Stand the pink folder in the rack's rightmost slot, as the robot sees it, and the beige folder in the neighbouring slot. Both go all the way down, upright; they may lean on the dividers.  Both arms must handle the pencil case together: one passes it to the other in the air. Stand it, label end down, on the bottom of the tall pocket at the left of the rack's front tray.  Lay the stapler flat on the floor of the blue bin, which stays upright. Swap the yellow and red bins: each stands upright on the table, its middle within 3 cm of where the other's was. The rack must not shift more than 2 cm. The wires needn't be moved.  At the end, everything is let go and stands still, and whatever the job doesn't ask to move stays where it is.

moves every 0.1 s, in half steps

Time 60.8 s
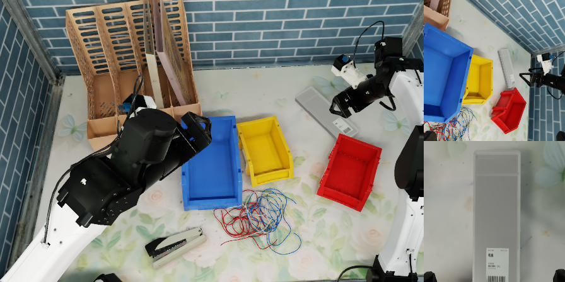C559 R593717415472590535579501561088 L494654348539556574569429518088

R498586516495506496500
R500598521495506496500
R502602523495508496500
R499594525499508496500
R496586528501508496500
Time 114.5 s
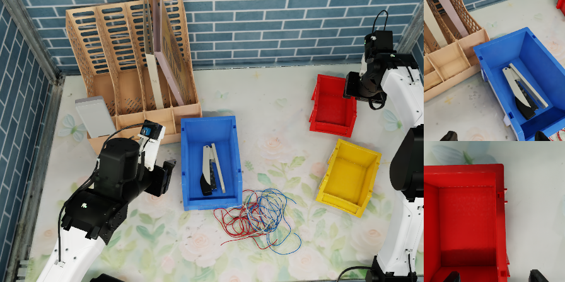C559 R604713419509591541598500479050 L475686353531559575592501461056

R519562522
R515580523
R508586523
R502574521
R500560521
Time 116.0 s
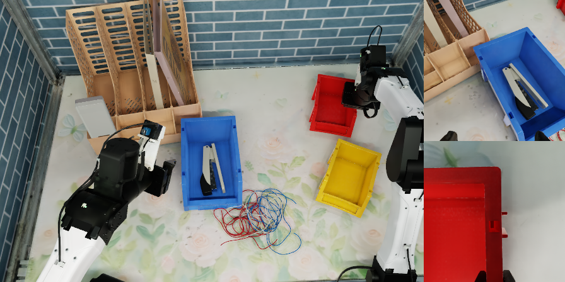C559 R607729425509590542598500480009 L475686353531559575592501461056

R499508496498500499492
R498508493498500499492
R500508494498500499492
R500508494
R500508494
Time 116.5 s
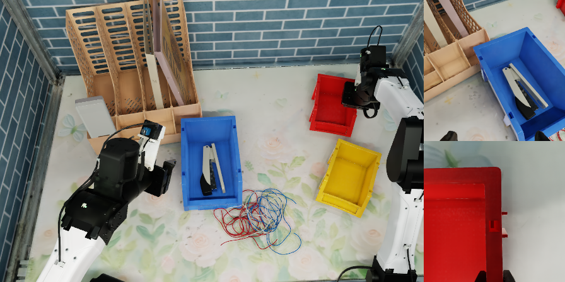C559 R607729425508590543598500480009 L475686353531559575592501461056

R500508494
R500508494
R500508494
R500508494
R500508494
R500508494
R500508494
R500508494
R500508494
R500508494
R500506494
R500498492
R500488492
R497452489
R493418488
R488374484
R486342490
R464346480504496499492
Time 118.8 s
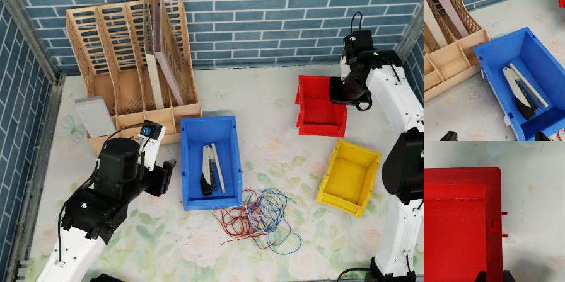C559 R588710411503594534600498496009 L475686353531559575592501461056

R383426437518470503492
R383430441519470505492
R388436446519472505492
R392438448519474505492
R410446457519482507492
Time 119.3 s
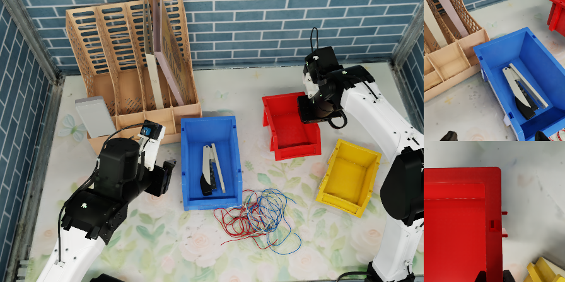C559 R564709396495594534598498518009 L475686353531559575592501461056

R428452466519492507492
R454468479519500507492
R469478492519506507492
R481492501519508507492
R487500511521508508492
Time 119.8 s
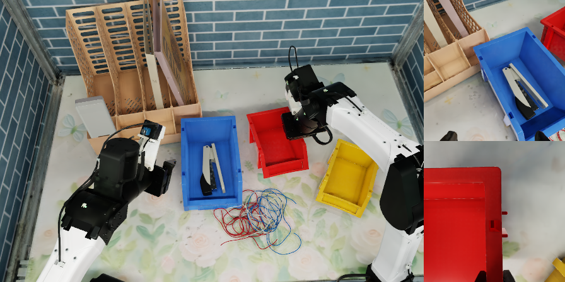C559 R557716389495595532597497522009 L475686353531559575592501461056

R487506517522506510492
R486508521522506510492
R480502526524504511492
R476498529524504511492
R473492530522504510492
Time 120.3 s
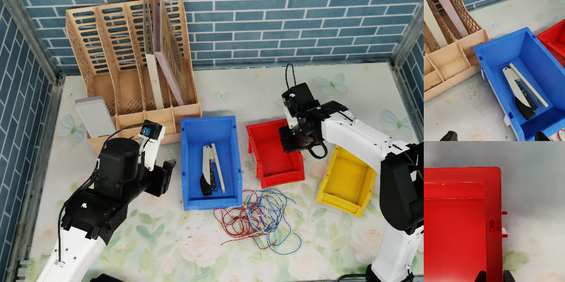C559 R557728388494594535598498522009 L475686353531559575592501461056

R475494524518504509492
R481496518515504506492
R486500515511504505492
R491500510508504502492
R494500507504504501492
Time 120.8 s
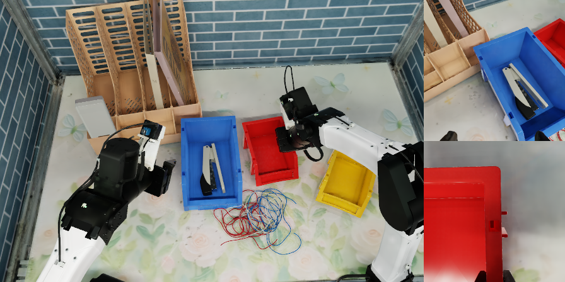C559 R554729391491591541598500521009 L475686353531559575592501461056

R495498503
R496496501
R498496499
R498496499
R498496499
R498496499
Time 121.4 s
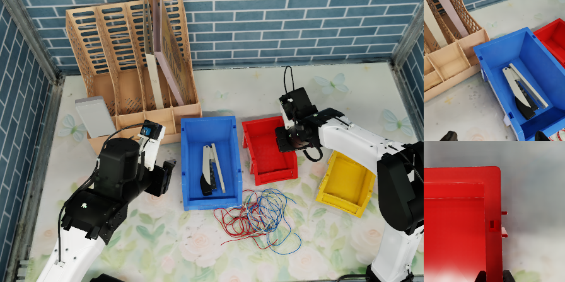C559 R554730391491591541598500520009 L475686353531559575592501461056

hold
hold
hold
hold
hold
hold
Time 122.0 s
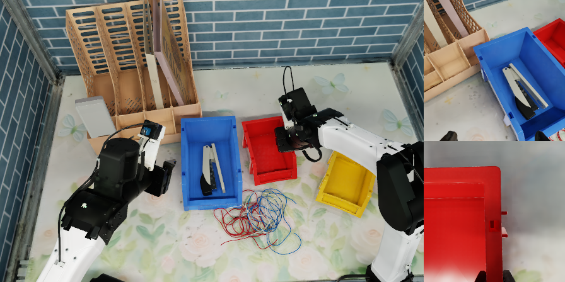C559 R554730391492591541598500519009 L475686353531559575592501461056

hold
R499498502501500498540
R499498502502500499540
R497496503502498501530
R496490507
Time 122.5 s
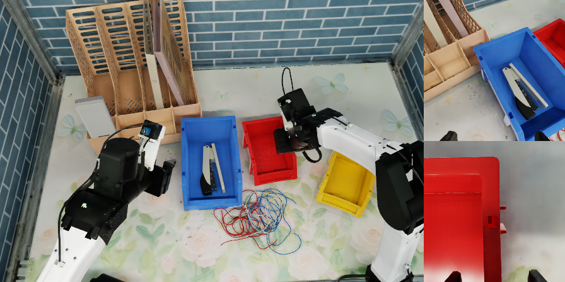C559 R554731390493592539598499519049 L475686353531559575592501461056

R495490509505498504500
R495490509505500504500
R496490507
R496492507
R498476501
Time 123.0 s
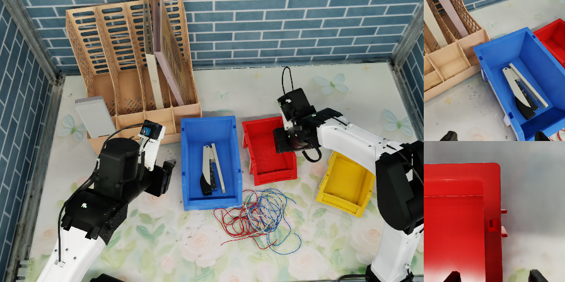C559 R554730391493591540598499519050 L475686353531559575592501461056

R499462496
R501424488
R504390478
R512360472
R523350463
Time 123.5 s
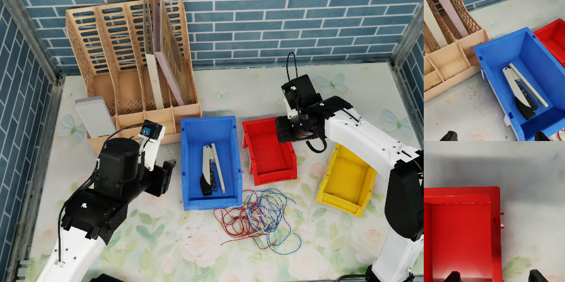C559 R554714391491589544598500519050 L475686353531559575592501461056

R568382450499506498500
R610416441495510495500
R649448433493512494500
R665466435495514496500
R659476434497510497500
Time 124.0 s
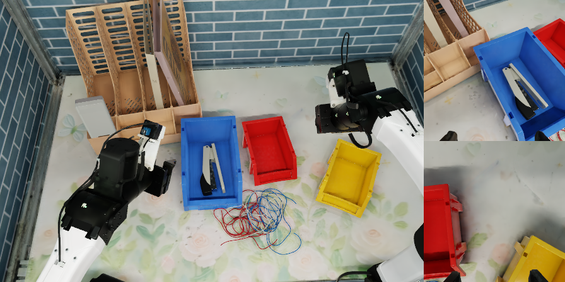C559 R578695384496587549600500508050 L475686353531559575592501461056

R646476436498506499500
R609482449498500499500
R576488459496496501500
R531504469494492500500
R504512476493490502500
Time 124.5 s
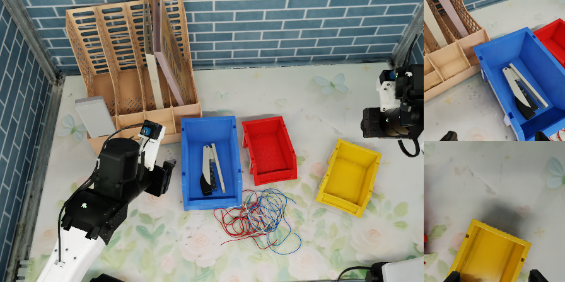C559 R599690379500586551600499502050 L475686353531559575592501461056

R493510481495492503500
R495508482495494503500
R495506482495496503500
R497506482
R495506486
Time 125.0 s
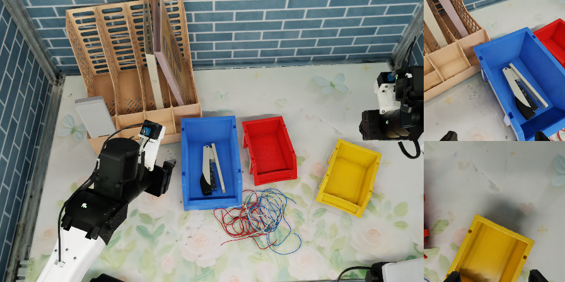C559 R598691377498587549600499505050 L475686353531559575592501461056

R498504491
R499504496
hold
hold
hold
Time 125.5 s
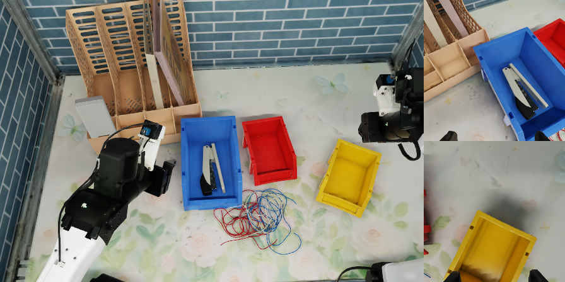C559 R597691376497588548600500505050 L475686353531559575592501461056

hold
hold
hold
hold
hold
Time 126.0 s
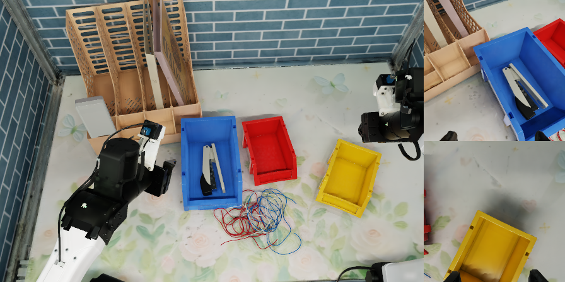C559 R597691376497588548600500505050 L475686353531559575592501461056

hold
hold
hold
hold
hold
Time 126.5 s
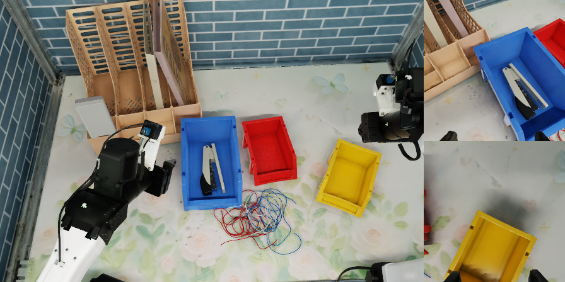C559 R597691376497588548600500505050 L475686353531559575592501461056

done
